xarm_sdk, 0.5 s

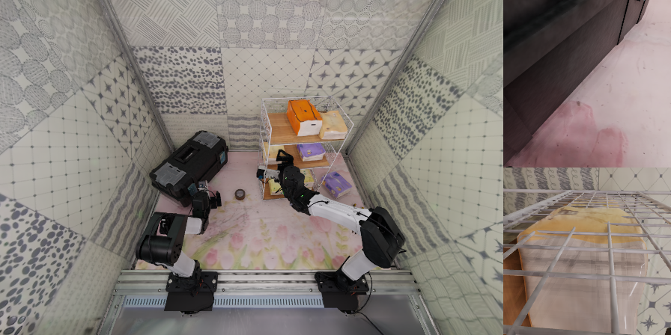R 431 -59 274, 99 11 -11, 11 2 99, 92. L 378 289 62, 88 6 -47, 9 -100 3, 93. Camera -119 76 892, 63 -1 -77, 0 -100 1
right.set_servo_cartesian([430.7, -59.2, 274.3, 96.3, 0.2, 96.3])
right.set_gripper_position(844)
left.set_servo_cartesian([377.8, 289.4, 61.9, 176.1, -61.7, 8.6])
left.set_gripper_position(850)

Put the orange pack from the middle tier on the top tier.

right.set_servo_cartesian([428.7, -54.4, 241.0, 102.0, 0.6, 96.9])
right.set_gripper_position(850)
left.set_servo_cartesian([377.8, 289.4, 61.9, 176.1, -61.8, 8.6])
